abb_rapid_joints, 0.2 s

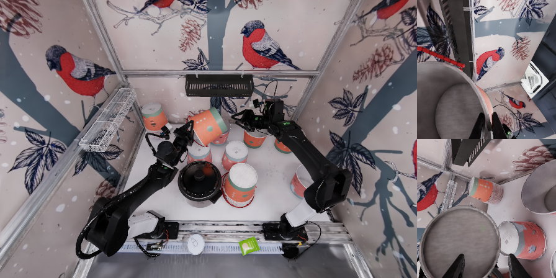R joints 18 92 92 -26 -37 48, 414 -72 344, 50 79 -35, 18 -49 -85, 46. L joints -25 67 40 43 0 -89, 356 137 372, 87 -40 29, -28 9 96, 6. Camera -152 55 849, 66 1 -75, 1 -100 0
T_ROB_R: MoveAbsJ [17.5,92.2,92.0,-26.4,-36.7,48.4], vmax, fine, tool0;
T_ROB_R: g_MoveTo 45.5;
T_ROB_L: MoveAbsJ [-24.9,67.0,40.0,43.3,0.0,-88.7], vmax, fine, tool0;
T_ROB_L: g_MoveTo 6.0;

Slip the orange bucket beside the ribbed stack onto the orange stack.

T_ROB_R: g_MoveTo 46.2;
T_ROB_L: MoveAbsJ [-25.2,65.6,40.3,45.2,-0.1,-89.2], vmax, fine, tool0;
T_ROB_L: g_MoveTo 1.6;
